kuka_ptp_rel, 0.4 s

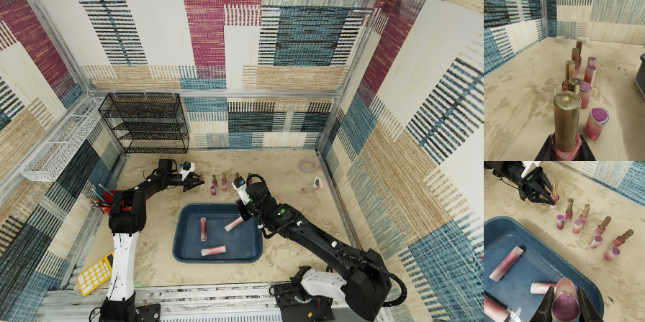R joints 35 66 50 -22 5 0, 302 -117 195, 68 37 -63, 50 -86 5, 24. L joints -11 145 108 -12 70 46, 518 49 66, 5 -97 -25, -100 -6 3, 24. Camera -116 -48 911, 65 -10 -75, -14 -99 2

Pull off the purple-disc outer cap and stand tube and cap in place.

R: PTP_REL {A1 -0.82, A2 7.07, A3 7.47, A4 -7.50, A5 3.51, A6 7.35}
R: GRIP(0.0)
L: PTP_REL {A1 -0.27, A2 3.18, A3 -0.84, A4 5.55, A5 0.00, A6 -1.67}
L: GRIP(0.0)
